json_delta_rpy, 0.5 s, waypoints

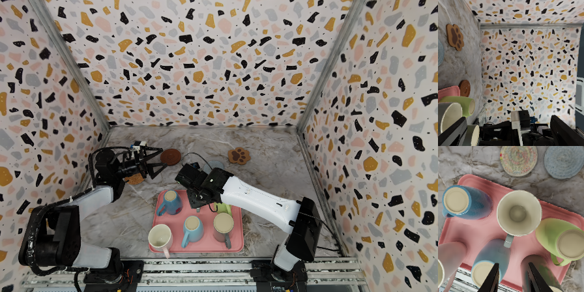R 209 -7 183, 34 18 -92, 36 -93 -5, 32. L 337 146 252, 38 -93 1, -1 0 100, 91. Camera -137 -56 886, 65 -2 -76, -1 -100 2

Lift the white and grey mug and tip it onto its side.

{"right": {"position": {"x": 43.8, "y": 43.7, "z": -24.5}, "rotation": {"roll": -1.5, "pitch": -2.3, "yaw": -5.5}}, "left": {"position": {"x": -0.1, "y": 0.0, "z": 0.1}, "grip": 1.00}}
